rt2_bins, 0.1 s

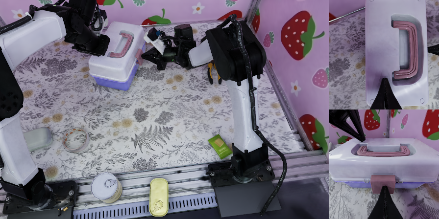R 474 -42 82, 34 89 -31, 93 -36 0, 0. L 455 108 143, 41 -18 -89, -39 -92 0, 0. Camera -132 -45 697, 50 -6 -86, -12 -99 0

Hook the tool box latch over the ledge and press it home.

0 128 129 125 128 128 128 255 128 128 128 128 127 128 255
